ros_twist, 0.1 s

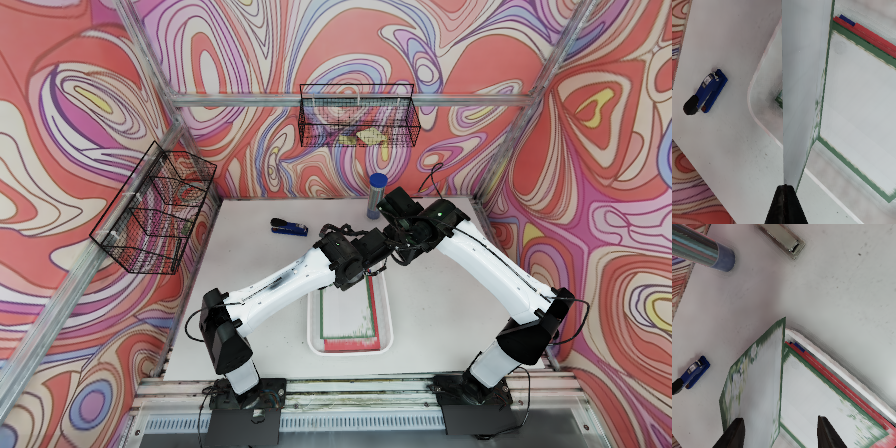R 310 -107 272, 48 0 -88, -73 -56 -40, 46. L 265 54 230, 54 10 -84, -70 -51 -50, 1. Camera -123 64 882, 64 0 -77, -1 -100 0

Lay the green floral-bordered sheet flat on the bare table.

right_twist: {linear: {x: 0.000, y: 0.001, z: 0.014}, angular: {x: 0.03, y: -0.03, z: -0.08}}
right_gripper: {position: 0.045}
left_twist: {linear: {x: 0.010, y: -0.002, z: 0.001}, angular: {x: 0.02, y: -0.04, z: -0.06}}
left_gripper: {position: 0.000}
